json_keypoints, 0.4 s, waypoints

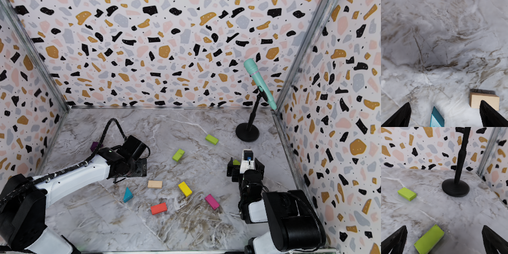R 351 -310 107, 96 -12 -25, -10 -99 9, 94. L 319 141 101, 46 5 -89, 6 -100 -2, 83. Camera -129 -63 897, 64 -3 -77, -2 -100 3
{"right": {"points": [235.8, -295.5, 136.6, 356.8, -253.0, 101.8, 345.6, -366.0, 111.9]}, "left": {"points": [264.0, 135.5, 207.6, 321.6, 89.4, 99.8, 315.6, 192.5, 102.0]}}

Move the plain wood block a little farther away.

{"left": {"points": [294.5, 57.3, 168.9, 292.1, 5.3, 49.2, 298.0, 108.1, 48.7]}}
